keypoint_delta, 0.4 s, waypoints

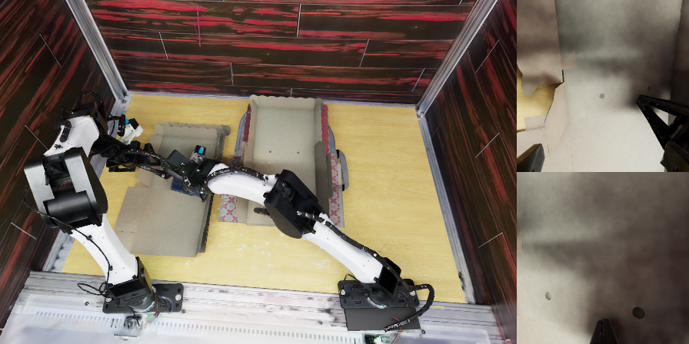R -238 870 512, -38 82 43, 89 46 -7, 0. L -347 782 526, 39 90 17, 92 -39 -8, 89. Camera 889, -1 84 54, 100 1 0

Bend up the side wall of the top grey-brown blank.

R501508500499502495499502495 L493528480463537503441494501
